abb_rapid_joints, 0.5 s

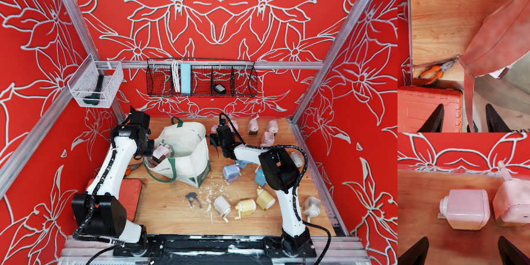R joints 31 128 85 9 21 13, 541 -55 78, 85 9 -52, 11 -99 0, 83. L joints -2 85 84 -68 -11 0, 329 311 213, 35 16 -92, 2 -99 -16, 49. Camera -135 67 880, 65 0 -76, 0 -100 0
T_ROB_R: MoveAbsJ [30.6,128.0,84.7,9.4,21.0,12.9], vmax, fine, tool0;
T_ROB_R: g_MoveTo 83.5;
T_ROB_L: MoveAbsJ [-2.1,84.9,83.5,-67.7,-11.0,-0.4], vmax, fine, tool0;
T_ROB_L: g_MoveTo 49.3;

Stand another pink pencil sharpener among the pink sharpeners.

T_ROB_R: g_MoveTo 83.1;
T_ROB_L: MoveAbsJ [-4.7,85.3,95.9,-79.1,-11.0,-1.8], vmax, fine, tool0;
T_ROB_L: g_MoveTo 89.2;
